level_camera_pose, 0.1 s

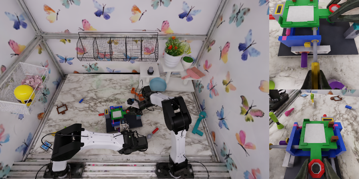R -35 787 452, -86 49 -17, -20 0 98, 24. L -54 799 314, -15 71 69, 98 2 19, 14. Camera 881, 1 77 63, 100 -1 0
R491697363414549483480500598024 L487700329485571569598502519014

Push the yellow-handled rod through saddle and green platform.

R491697363414549483480500598000 L487700331485571569598502520000
